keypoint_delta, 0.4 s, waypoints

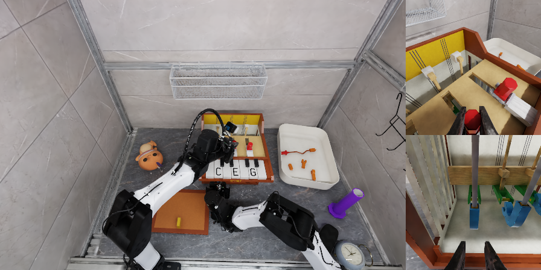R 47 801 468, 4 16 99, 100 0 -4, 24. L 110 608 512, 70 35 63, 67 1 -74, 17. Camera 877, -2 73 68, 100 2 0

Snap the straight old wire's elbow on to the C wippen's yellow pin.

R499500500506500500497500500 L500502499488503512510504487
